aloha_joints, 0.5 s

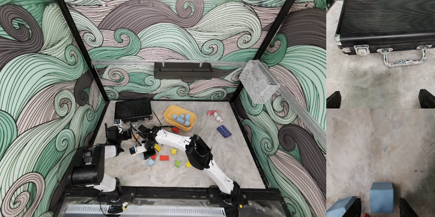R joints 59 139 117 -56 -20 -52, 218 170 43, -18 35 -92, 92 40 -3, 46. L joints 7 88 25 30 3 -2, 377 335 78, 85 4 -53, 8 -100 5, 93. Camera -116 45 886, 66 1 -76, 2 -100 0
[0.118, 1.533, 0.432, 0.527, 0.048, -0.032, 1.00, 1.030, 2.433, 2.042, -0.969, -0.356, -0.909, 0.49]

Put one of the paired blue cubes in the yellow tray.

[0.118, 1.533, 0.432, 0.527, 0.048, -0.032, 1.00, 1.037, 2.431, 1.961, -0.864, -0.349, -0.887, 0.50]
